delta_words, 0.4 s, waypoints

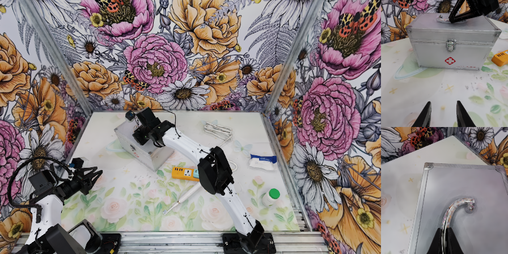R -246 689 550, -63 64 43, 56 0 83, 11. L -392 721 373, 51 35 78, 84 -1 -54, 31. Camera 868, 1 76 65, 100 -1 0

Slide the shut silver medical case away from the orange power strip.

R left 60 up 34 near 49 tipaway 3 ccw 6 tipleft 5 close 11 L right 0 close 1
